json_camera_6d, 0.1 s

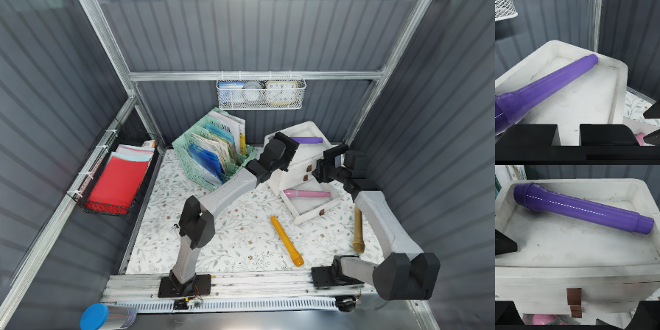R 304 33 832, -36 -31 88, 91 -33 25, 42. L 178 -21 834, 65 -33 68, 72 55 -42, 0. Camera 899, -1 -62 -79
{"right": {"position": [0.304, 0.033, 0.832], "rotation": [-0.211, -0.891, -0.402, 0.909, -0.330, 0.254], "gripper": 0.042}, "left": {"position": [0.178, -0.021, 0.834], "rotation": [0.238, -0.768, -0.595, 0.718, 0.551, -0.425], "gripper": 0.000}}

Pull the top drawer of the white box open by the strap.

{"right": {"position": [0.303, 0.034, 0.831], "rotation": [-0.213, -0.889, -0.406, 0.908, -0.333, 0.253], "gripper": 0.043}, "left": {"position": [0.175, -0.001, 0.856], "rotation": [0.275, -0.794, -0.542, 0.722, 0.543, -0.429], "gripper": 0.000}}
